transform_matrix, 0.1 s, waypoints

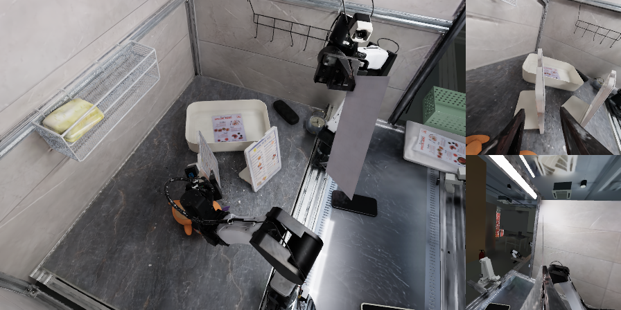R 36 20 602, -33 89 30, 95 30 12, 1. L 359 96 176, 43 -87 -22, -83 -48 28, 53. Camera 75 510 955, 24 -55 -80, -92 -40 0
right matrix: -0.014 0.945 -0.326 0.036 -0.327 0.304 0.895 0.020 0.945 0.119 0.305 0.602; gripper: 0.001
left matrix: 0.348 -0.830 0.435 0.359 -0.065 -0.484 -0.872 0.096 0.935 0.276 -0.223 0.176; gripper: 0.053

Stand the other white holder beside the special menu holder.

right matrix: -0.015 0.946 -0.324 0.037 -0.322 0.302 0.897 0.020 0.947 0.118 0.300 0.601; gripper: 0.000
left matrix: 0.363 -0.824 0.435 0.372 -0.056 -0.485 -0.873 0.085 0.930 0.292 -0.222 0.174; gripper: 0.040
